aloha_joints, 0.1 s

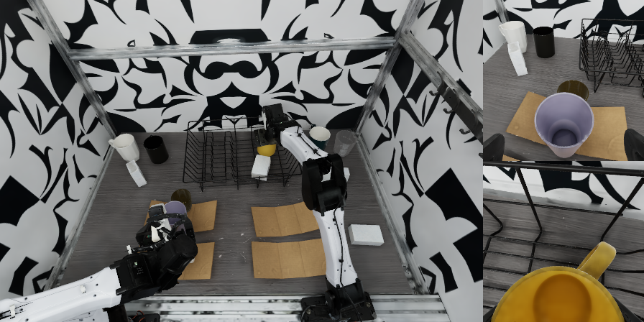R joints 11 139 122 -34 1 2, 615 -189 105, 62 11 -78, 15 -99 -2, 79. L joints -64 60 33 -21 -63 -44, 239 159 193, 93 12 -34, 13 -99 -1, 95. Camera -101 -44 868, 62 -3 -78, -9 -100 -3
[-1.119, 1.048, 0.584, -0.359, -1.102, -0.769, 0.99, 0.197, 2.419, 2.124, -0.593, 0.014, 0.040, 0.83]

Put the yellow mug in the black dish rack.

[-1.119, 1.048, 0.584, -0.359, -1.102, -0.769, 0.99, 0.190, 2.411, 2.113, -0.588, 0.029, 0.036, 0.72]
